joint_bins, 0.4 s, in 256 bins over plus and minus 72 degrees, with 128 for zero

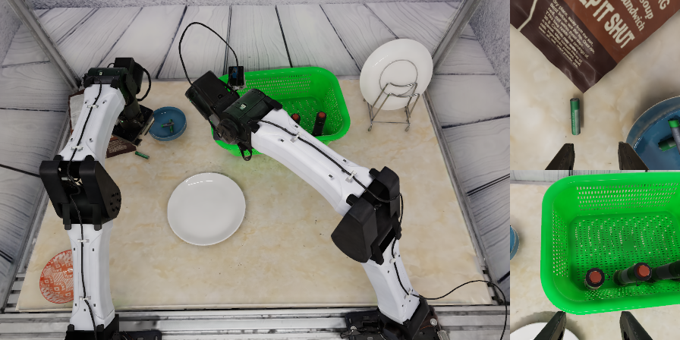R joints 43 127 128 -62 30 39, 444 -4 199, 65 -7 -75, -9 -100 2, 44. L joints -6 147 144 -81 -7 -68, 517 278 67, 13 11 -98, 88 -46 6, 32. Camera -24 -5 800, 49 -3 -87, -8 -100 -1

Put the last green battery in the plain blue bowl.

128 128 128 128 128 128 130 128 128 128 129 128 128 98
